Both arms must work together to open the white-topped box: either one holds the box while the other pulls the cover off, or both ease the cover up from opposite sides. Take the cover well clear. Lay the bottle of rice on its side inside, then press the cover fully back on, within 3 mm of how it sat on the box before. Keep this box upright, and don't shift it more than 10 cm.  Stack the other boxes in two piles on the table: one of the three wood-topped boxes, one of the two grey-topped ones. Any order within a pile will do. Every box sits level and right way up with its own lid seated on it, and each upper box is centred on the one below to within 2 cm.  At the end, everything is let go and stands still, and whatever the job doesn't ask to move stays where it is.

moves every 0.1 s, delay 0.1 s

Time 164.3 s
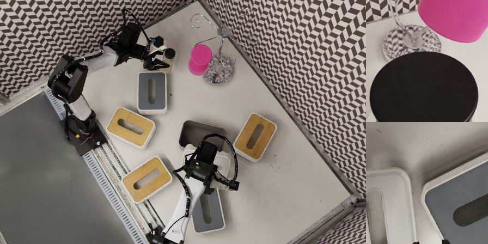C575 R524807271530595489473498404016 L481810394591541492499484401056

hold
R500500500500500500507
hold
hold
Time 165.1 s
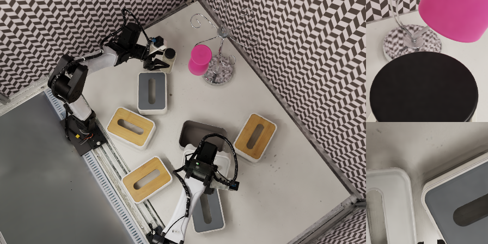C575 R524807271530595489473498404010 L481810395591541492499484401056

hold
hold
R500500500500500500507
hold
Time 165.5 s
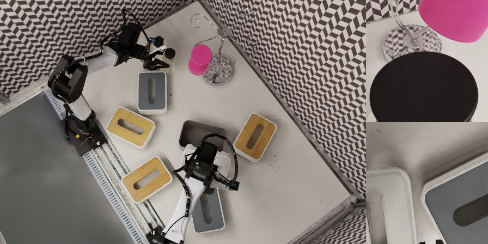C575 R524807271530595489473498404008 L481810395591541492499484401056

hold
R500500500500500500507
hold
hold
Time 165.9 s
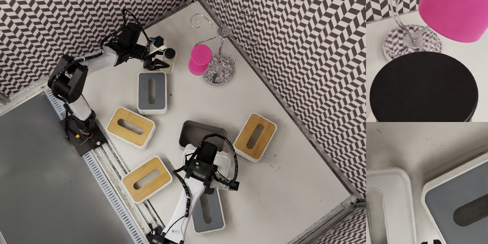C575 R524807271530595489473498404004 L481810395591541492499484401056

R500500500500500500507
hold
hold
R500500500500500500507
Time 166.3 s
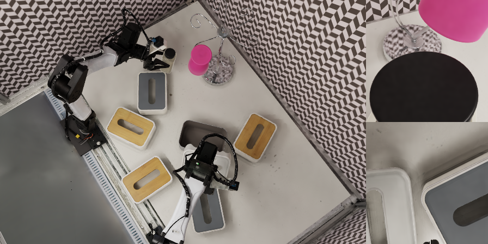C575 R524807271530595489473498404001 L481810395591541492499484401056

hold
hold
hold
R499501505506499498540
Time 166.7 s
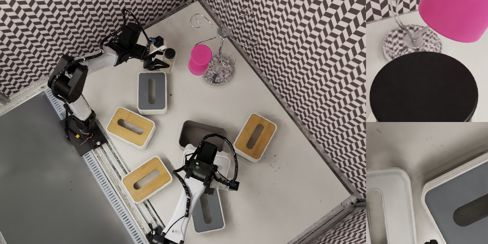C575 R524807271530595489473498404000 L481810395591541492499484401056

R497503510512499496540
R496504514518498495540
R496502520522498494530
R498501525524498493522
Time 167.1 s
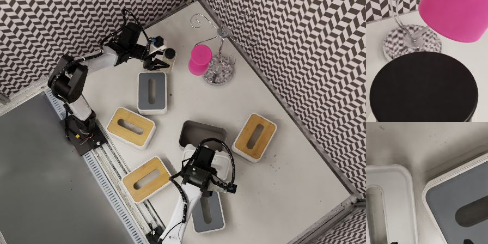C575 R522809271533595497474506404053 L481810395591541492499484401056

R499501529525498493508
R499501530525498493500
R499500531526498493500
R499499531526498493500
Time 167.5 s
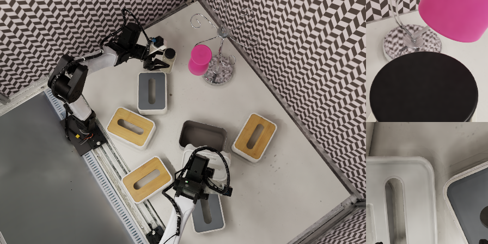C575 R521811274538591517477527406068 L481811394591541492499484401056

R500497532527499493500
R500495533527499493500
R500494533528498492500
R500492532527498492500
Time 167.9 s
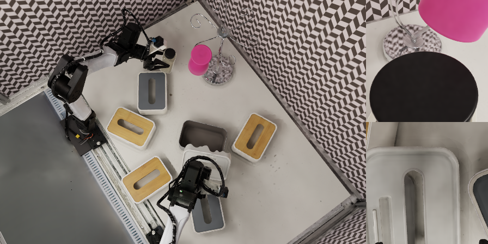C575 R520814278542585533480544412068 L481811394591541492499484401056

R500490530525498493500
R501487529523499494500
R501486527522499494500
R501487525521499494500
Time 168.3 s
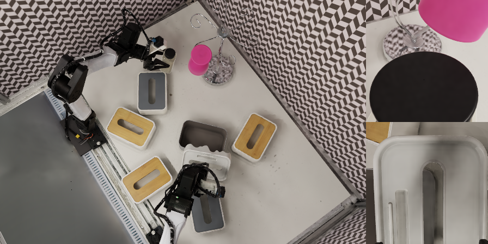C575 R519816284545574550485562423068 L481811394591541492499484401056

R500487523521499494500
R501486521518499495500
R502484517514500496500
R503482515511500496500
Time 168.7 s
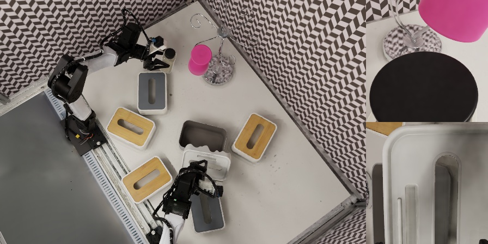C575 R518817287547566559487571431068 L481811394591541492499484401056

R502485512509500497500
R502488509507500497500
R502490507505500498500
R501492505504500498500
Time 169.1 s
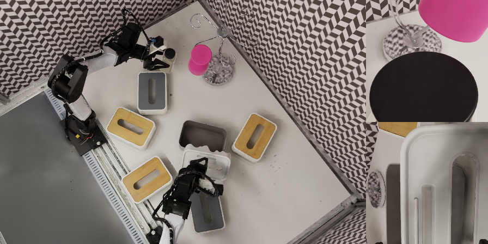C575 R518815289548562563488575435068 L481811394591541492499484401056

R501495503
R501496502
hold
hold
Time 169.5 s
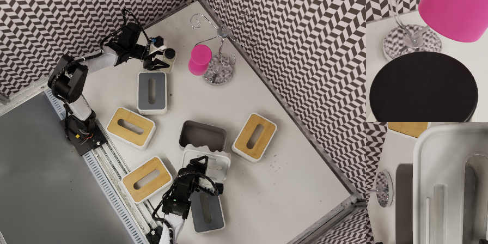C575 R518813290548558565490578438068 L481811394591541492499484401056

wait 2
R503507507496500503500
R506512513492500505500
R506511514492499505500
R504513514493499505500
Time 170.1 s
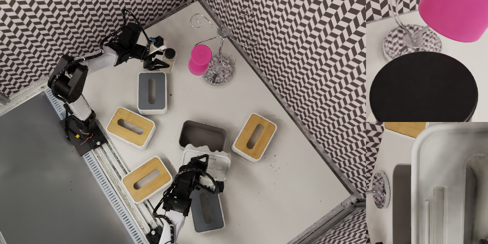C575 R519815293548561563489576435068 L481811394591541492499484401056

R503514510494499504500
R503516510493499504500
R503514510494500504500
R503508507496500503500
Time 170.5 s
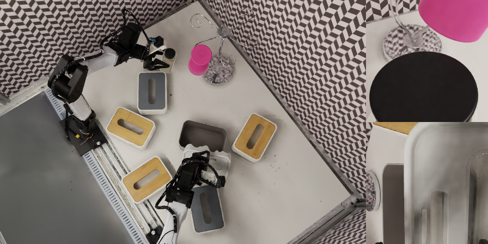C575 R520818296547565560487572431068 L481811394591541492499484401056

R503507506497500503500
R503508506497500503500
R503510507496500503500
R504511508496500503500
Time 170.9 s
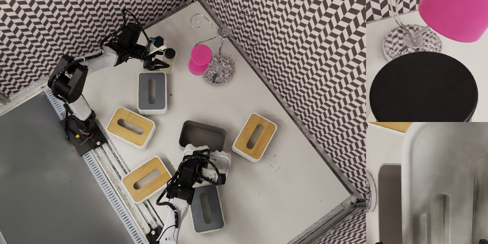C575 R521820297546567558487570430068 L481811394591541492499484401056

R503509507496500503500
R503507505497500503500
R502505503498500503500
R502504502498500503500
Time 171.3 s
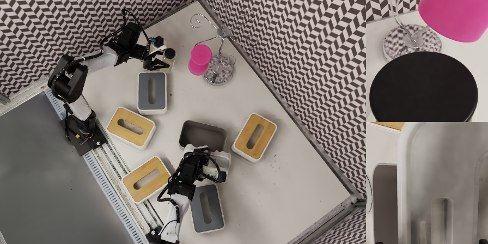C575 R521821299546568557487569428068 L481811394591541492499484401056

R502504502498500503500
R502504502498500503500
R501505501498500503500
R500505500498500502495
R499504500499500502495
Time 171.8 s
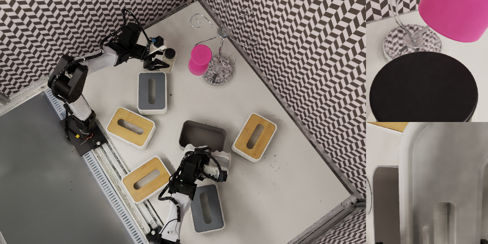C575 R522821300545569557486568428068 L481811394591541492499484401056

R500502500499500501494
R500500501500500501494
R500500500500500500494
R500500500500500500494
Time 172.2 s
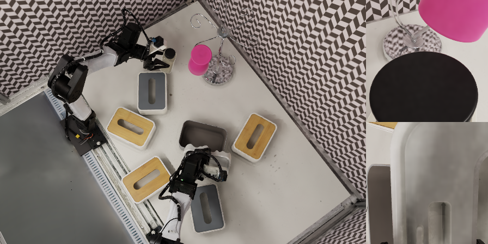C575 R521823299544571556485567427059 L481811394591541492499484401056

R500500500500500500494
R500499500501500500494
R500499500501500499494
R500499501501500499494
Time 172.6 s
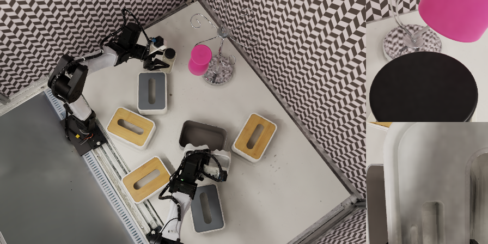C575 R521823299544571555485566427053 L481811394591541492499484401056

R501499501501500499495
R501499500501500499495
R501499500501500499507
hold
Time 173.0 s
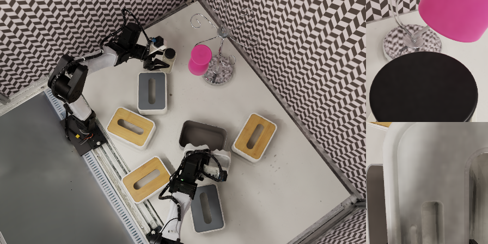C575 R521823299544571555485567427052 L481811394591541492499484401056

hold
hold
hold
hold
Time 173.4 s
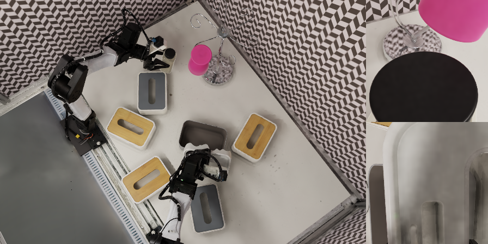C575 R521822300544570556485567428052 L481811394591541492499484401056

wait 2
R500494499501500499500 L493487495503499498490
R500489499502500499500 L487474491506499496490
R500488499 L487473490506499495490
R500478500506500498500 L490472479506499498490
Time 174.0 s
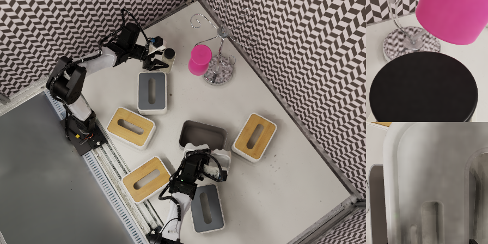C575 R521822300544569557485568428052 L480807393591540493499486401056

R500470500508500497500 L494479470505499502490
R500465499509500497500 L497485462503499505490
R504464495506500497500 L502492456500500509490
R507467490503499498500 L505501457498500513490
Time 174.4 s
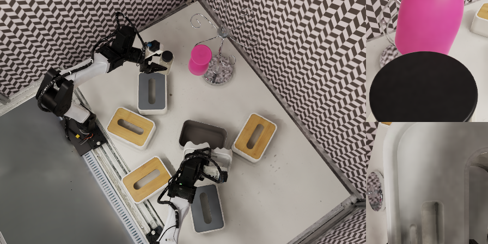C575 R522814300546564562487574434052 L480798385592540495497494400056

R510468487 L506509458497499516490
R507472491 L504509471498497514490
R510473488494497500500 L504503473500497514490
R514478483488497501500 L505498472502498514490
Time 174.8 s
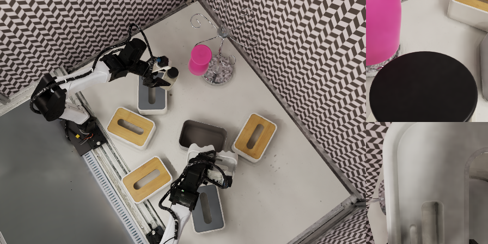C575 R525807296548562562487575435052 L483800371585551489493490401056

R520479476484497502500 L507497468503498516490
R525482477482497503500 L508497462504500517490
R527489480479497504500 L507500464505499519490
R526495485479497504500 L506504471505498519490
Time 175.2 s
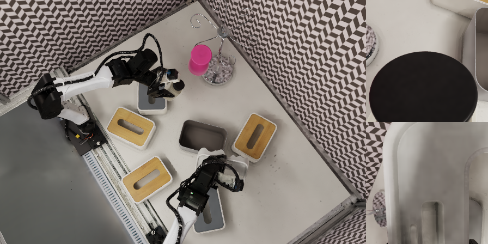C575 R535799289550569553485567427052 L488799357576564486489492401056

R527507490478497505500 L511508474505498520490
R527515493479498505500 L514509476506498520490
R531516496479499504500 L518507475506499519490
R521512497485499503500 L511505485506498514490
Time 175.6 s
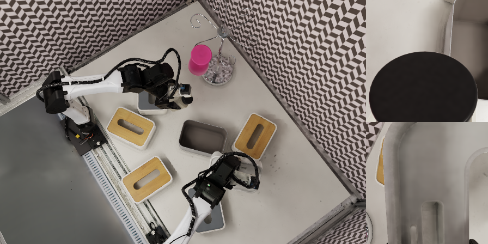C575 R547799287548579538482552416052 L495799345563577486486494401056

R521514495485500502500 L512506487506498513490
R522517493485501502500 L515508485506498514490
R529521494483502502500 L523507480506499514490
R524519494485501502500 L517507482505499512490
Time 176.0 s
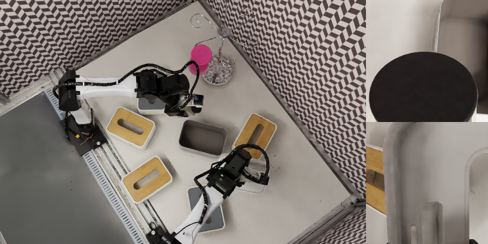C575 R555805287546584527481539410052 L502799337553584488483497401056

R520522490485501503500 L513511482505499513490
R517524487484501504500 L512513483505499515490
R518526487484501504500 L516514481506499515490
R515524488485501503500 L511515483506499514490
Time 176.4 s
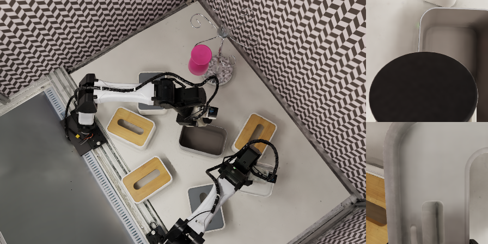C575 R562813286544588515478527406052 L512800329544589489480498402056

R510522487486500504500 L500516485505499515490
R507517487488500503500 L493513490505499514490
R506514488489500503500 L492511493506499513490
R504513488490501503500 L491511495506499512490
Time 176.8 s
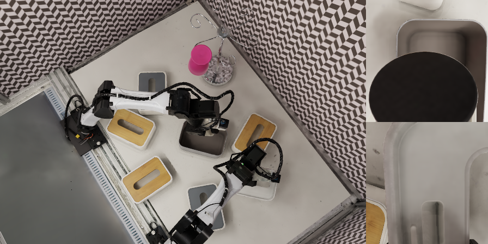C575 R566820283541591505477516404052 L517803322535593490478497403056

R503512490491501503500 L491511496505499511490
R503510491492500503500 L490511498505498510490
R503509491492500503500 L490510499505498510490
R503508491492500503500 L491510499505498509490
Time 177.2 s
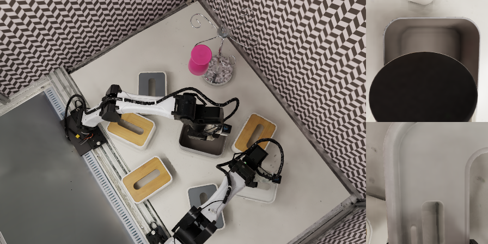C575 R567824281539592500477510403052 L517805319529595491477498403056

R502509491492501502500 L492510498505499509490
R501508491493501502500 L491510500505499508490
R500506492494501502500 L491508502504499507490
R500504493495500502500 L490507505504498506490
